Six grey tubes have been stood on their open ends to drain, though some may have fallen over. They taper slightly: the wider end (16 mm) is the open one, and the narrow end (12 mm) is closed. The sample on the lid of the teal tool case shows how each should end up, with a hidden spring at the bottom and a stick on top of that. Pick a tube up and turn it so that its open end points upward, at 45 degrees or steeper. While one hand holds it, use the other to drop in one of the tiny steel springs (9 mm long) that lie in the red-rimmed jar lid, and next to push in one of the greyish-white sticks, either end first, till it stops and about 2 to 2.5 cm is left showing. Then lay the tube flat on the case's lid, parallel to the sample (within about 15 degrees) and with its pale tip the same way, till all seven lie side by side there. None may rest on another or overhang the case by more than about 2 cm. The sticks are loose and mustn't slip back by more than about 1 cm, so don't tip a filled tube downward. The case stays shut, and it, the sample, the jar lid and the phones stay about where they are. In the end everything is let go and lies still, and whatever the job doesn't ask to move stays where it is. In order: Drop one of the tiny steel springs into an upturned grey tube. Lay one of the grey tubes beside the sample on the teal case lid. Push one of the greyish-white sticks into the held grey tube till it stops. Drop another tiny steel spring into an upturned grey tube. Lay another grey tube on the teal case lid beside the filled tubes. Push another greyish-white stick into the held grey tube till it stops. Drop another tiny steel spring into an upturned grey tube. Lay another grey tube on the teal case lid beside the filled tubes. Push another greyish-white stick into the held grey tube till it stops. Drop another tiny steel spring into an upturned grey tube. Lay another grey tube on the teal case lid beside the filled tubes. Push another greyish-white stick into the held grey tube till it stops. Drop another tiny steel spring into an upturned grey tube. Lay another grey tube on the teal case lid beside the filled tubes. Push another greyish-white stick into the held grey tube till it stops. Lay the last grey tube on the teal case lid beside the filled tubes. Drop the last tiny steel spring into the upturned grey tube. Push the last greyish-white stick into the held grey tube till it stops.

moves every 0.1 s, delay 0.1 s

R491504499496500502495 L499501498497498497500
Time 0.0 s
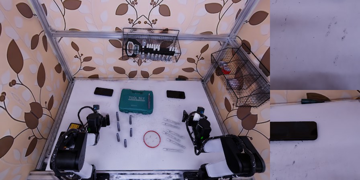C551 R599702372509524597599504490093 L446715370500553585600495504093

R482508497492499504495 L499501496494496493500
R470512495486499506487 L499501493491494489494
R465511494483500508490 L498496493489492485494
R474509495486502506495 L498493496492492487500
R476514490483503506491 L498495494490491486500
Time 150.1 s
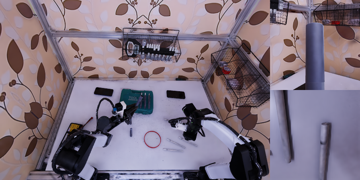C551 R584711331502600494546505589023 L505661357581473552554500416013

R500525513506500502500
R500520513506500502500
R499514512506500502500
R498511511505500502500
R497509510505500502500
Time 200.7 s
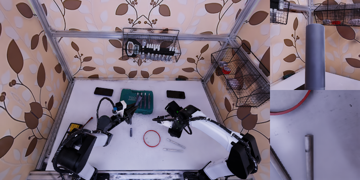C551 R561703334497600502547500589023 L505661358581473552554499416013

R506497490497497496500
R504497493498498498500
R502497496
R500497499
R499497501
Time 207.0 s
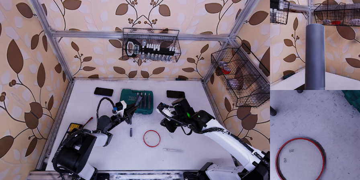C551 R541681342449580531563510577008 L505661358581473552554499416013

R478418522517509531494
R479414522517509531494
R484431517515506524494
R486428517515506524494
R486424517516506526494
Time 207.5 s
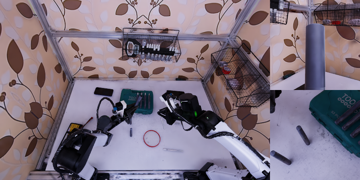C551 R535663347435561545567518572008 L505661358581473552554499416013

R486414517518507529494
R489424513516505524494
R490419512517505525494
R492416512518506527494
R494428510516505522494
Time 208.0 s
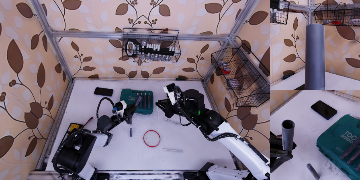C551 R531646352427540555567528568008 L505661358581473552554499416013

R495422510517506524494
R497416511518507526494
R498426509516506522494
R499423510516507524494
R496425516515507523494
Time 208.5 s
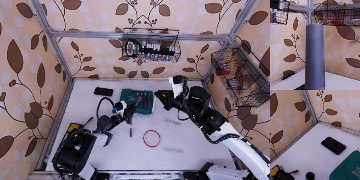C551 R527629355424517562564535568008 L505661358581473552554499416013

R492423521515507524494
R487434527513506519494
R486447528511504514494
R491459521509503510494
R495474514508503508494
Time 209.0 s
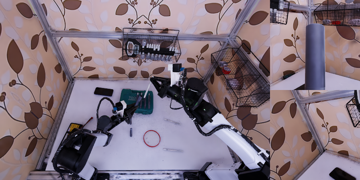C551 R520615365425501567561541568008 L505661358581473552554499416013

R499483509508503507494
R501482506509503507494
R501490505507502506494
R502495504506502505494
R502496502506502504494
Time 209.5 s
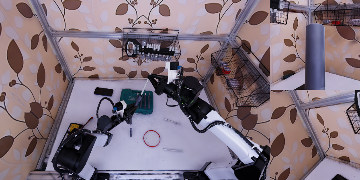C551 R519615368426498567560541568008 L505661358581473552554499416013

R503493502506502504494
R504489501507502505494
R504487500507502505494
R504489500507502505494
R505489499507502505494
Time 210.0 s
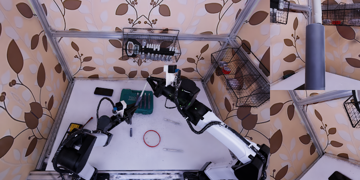C551 R518621368426498567561541568008 L505661358581473552554499416013

R505489499506501504494
R505488498505501504494
R505487498504501503494
R505487498504501503494
R505487498504501503494
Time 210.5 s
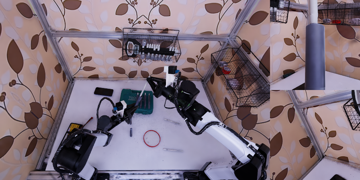C551 R518621369427496568561541568008 L505661358581473553554499416013

R505487498504501503494
R505488498504501503494
R504488498504501503494
R503489498503501502494
R502491498503501502494
R502494500
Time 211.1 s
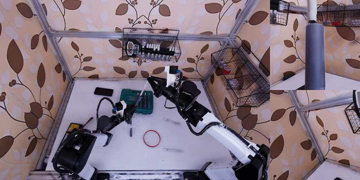C551 R519619368427493568560541569008 L505661357581472552554500416013

R502496500
hold
hold
hold
hold
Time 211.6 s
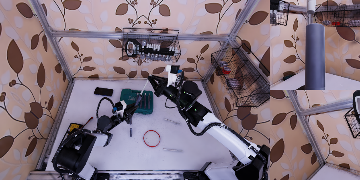C551 R519618368427491568560540569008 L505661357581472552554500416013

hold
R500503499
R501505498
R501504498
hold
hold
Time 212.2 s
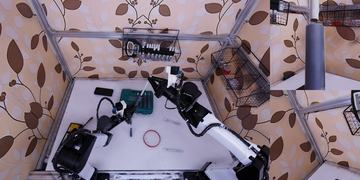C551 R520619368428492568560540569008 L505661357581472552554500416013

hold
hold
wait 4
R500502500
R499504501499499499494
R499507501
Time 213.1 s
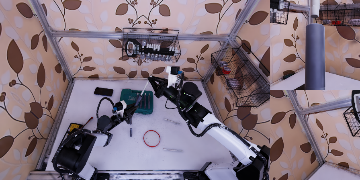C551 R520619368428491568560540569008 L505661358581473552554499416013

R499509501498499498494
R499509501
R499510501497499498494
R498512501497500498494
R498512501497499498494
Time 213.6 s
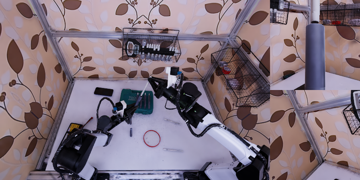C551 R520620368427492568561540569008 L505661358581473552554499416013

R499510501
R499506501
R499505500
R499505500
R499505500
R499505500
R498505500
R499504500
R499504500
R499503501
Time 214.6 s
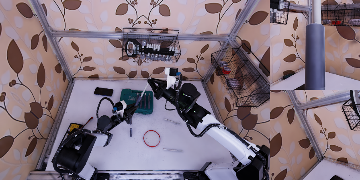C551 R519622368427494568561540568008 L505661358581473552554499416013

R499502501
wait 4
R496510499
R493520496
R488531494
R486532492
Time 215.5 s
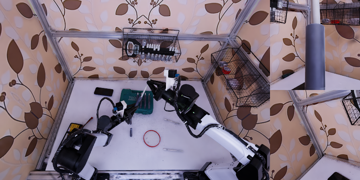C551 R518627367426496567560541568008 L506661357581474552553499416013

R489525493502502501494 L499498501
R494510497504503502494 L499497501
R495508498504503502494 L499497500
R495507499504502502494 L499497501
R494510499503502501494 L499497500
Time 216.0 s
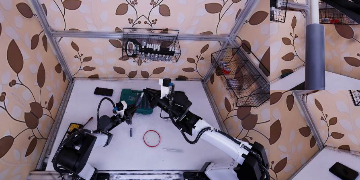C551 R515637364426497567560542568008 L506662357581474552553499415013

R494510499503502501494 L499498500
R494509499502502501494
R495508500502502501494
R495507501
R495508500
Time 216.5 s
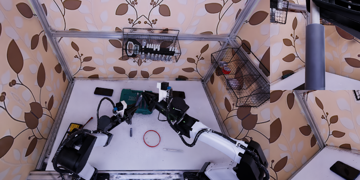C551 R513641363426496567560542568008 L506661357581473552554499416013

R495507500
R497504501502502500514
R498501502502502500512
R499500502503502500509
R499500502
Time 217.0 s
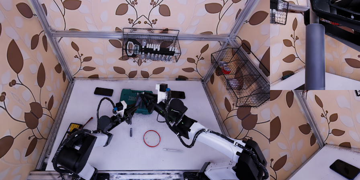C551 R512643362426497567560542568019 L506661357581473552554499416013

R498500501
R498499501
R499498500
R500498500
hold
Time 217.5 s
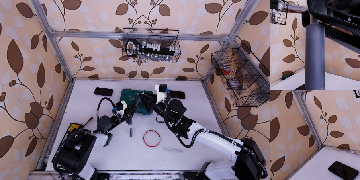C551 R511643363427495568561540568019 L506661357581473552554499416013

hold
hold
hold
R506498496499499500507 L499506501499500501490
R511496493499499500507 L497512501498499501490
R514501490494501499508 L499519512493495504490
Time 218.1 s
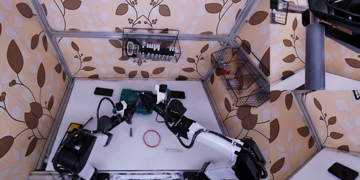C551 R512643362427495569561540568023 L506661357581473552554499416013

R516504488490502499500 L501526523487490507490
R513516489484505497500 L502531533482486510490
R509530492478507495500 L503531538479484512490
R505542492473508493500 L502528536479484513490
R506545493472509493500 L501529534479484513490
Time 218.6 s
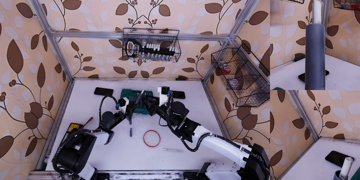C551 R515648359430506571565546560029 L506668366575487564564491423013

R508541493472510494500 L499531532478483514490
R509536493473511495500 L499533531478483514490
R508533492474512495495 L497533528478483514490
R507536491473512494495 L496533527478484515490
R508539489473512493495 L495535525477484515490
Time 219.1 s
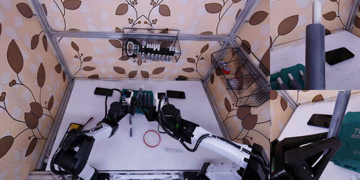C551 R516664355439535571575555537026 L506673378562512577578485439013

R509540488473512493500 L495539524476483515490
R510539486473513493500 L494542520475483515490
R509538485473513493500 L493542518475483515490
R509537484473513493500 L492540516475483515490
R510536482474514492500 L491538515476483515490
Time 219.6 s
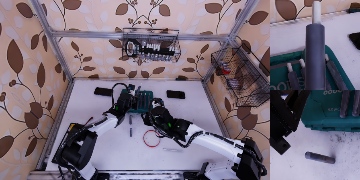C551 R516680350451561562583555510023 L506681388544539581590485459013

R510536481474514492495 L490538512476483515490
R510535479474514492495 L488539510476483516490
R510534478474514492500 L487540507476483516490
R510533476473513492500 L486539505477482516490
R508521480480510494500 L488533499482487513490
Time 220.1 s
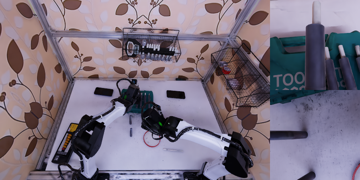C551 R518694344467582547588545483019 L504688396522562575597491479013

R508518480481509495500 L489534494486490511490
R507516481483508495500 L489534492489493509490
R506516482483508495500 L493531496492494507490
R505512485486506496500 L496523498494496505490
R505505488490505497500 L498519499496497504490
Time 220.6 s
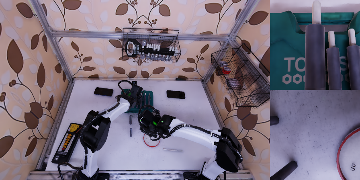C551 R519703339476591533588535467019 L501698395508574567599498490013

R505498492494503498500 L499516499498498503490
R504496494496502498500 L500517500499498502490
R504496495497502498500 L500519500499498502490
R504496495497502498500 L500521499499498502490
R503497496497501498500 L499524497498499503490
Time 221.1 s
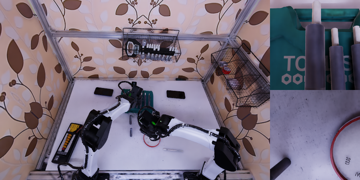C551 R519704337478593529587532463019 L501700396508574567600498491013

R503499497 L499525497498499503490
R503501498 L499522497498499503490
R502502499 L499518498498499503490
R501502500 L499515498498499503490
L499515498498499503490
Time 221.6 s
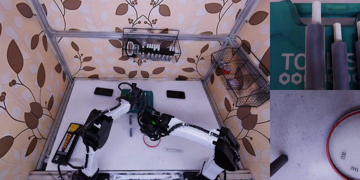C551 R520703336480594527587530462019 L501703396507574566600498491013

L499515498498499503490
L499514498498499503490
L499512497498499502490
L500508497
L499504498
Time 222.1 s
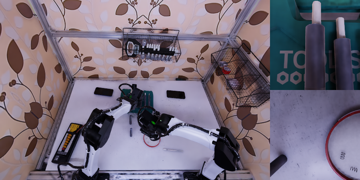C551 R520703336480594527587530462019 L501705395506575566600500491013

hold
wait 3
L500503500
L500506501
L499508501
L499505501
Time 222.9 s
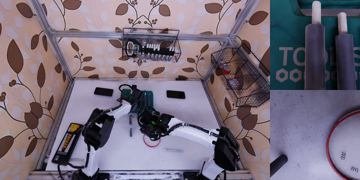C551 R520703336480594527587530462019 L501707395505576565600500492013

L500502501
L501498501
L501498501
hold
hold
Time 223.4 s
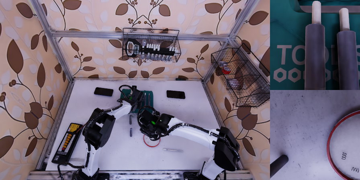C551 R520703336479594527587530462019 L501709395505576565600500492013

L500500500501500500514
L500501500501500500509
R501505496497502499500 L500493500500500500508
R501509494494503498500 L499484500
R501516489489505496500 L498470498498499498500
R502520485485507495500 L497456496496497496500
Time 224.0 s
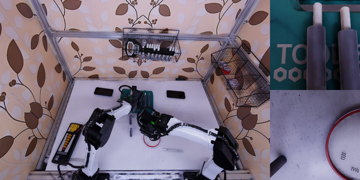C551 R520705336481595525587528460019 L501709395505576565600501492022

R502519482484507495500 L493460491492493491500
R503517481484507495500 L488469484487491487500
R504510485489505496500 L483480478483488484506
R504503489493503497500 L481487477480487483506
R504499493496502498500 L484487476480486481506
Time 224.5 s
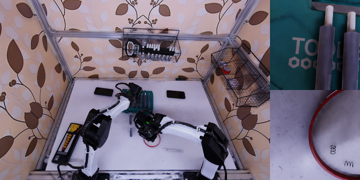C551 R519712332487598512585517450019 L498703392506583556600491503025

R503498494497501499500 L487485475481486480500
R502498495 L489484474481486480505
R503498496 L491483475481486480500
R503498497 L493483476481485480500
R502498498 L494485477481485481500
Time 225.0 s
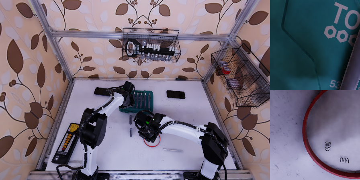C551 R520712331488599509584516448019 L491705386514592537594476526032

R501499499 L494486476481485481505
L495488477480485481505
L496489477480485481505
L497489477480485481500
L498491477479484482505
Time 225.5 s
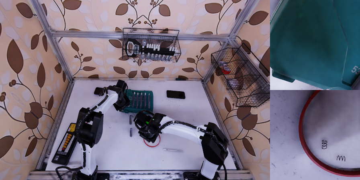C551 R520712330488599508584514448019 L488706380524594522582468548037

L499492477478484482500
L499494476477484482505
L500495476477484482500
L500497476476484482500
L500500475474484483500
